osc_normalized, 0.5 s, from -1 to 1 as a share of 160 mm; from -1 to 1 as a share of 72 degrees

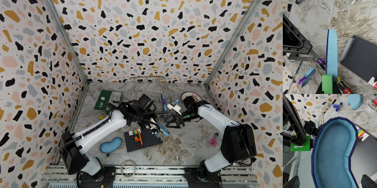R 232 -94 197, -21 91 -35, 68 -12 -72, 82. L 209 -18 235, 11 -61 -79, -54 63 -56, 11. Camera -110 67 870, 64 -1 -77, 1 -100 2

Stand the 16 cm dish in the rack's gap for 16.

[0.081, -0.449, -0.035, -0.361, -0.088, -0.199, -0.76, 0.274, 0.024, 0.144, -0.071, 0.146, 0.458, 1.00]
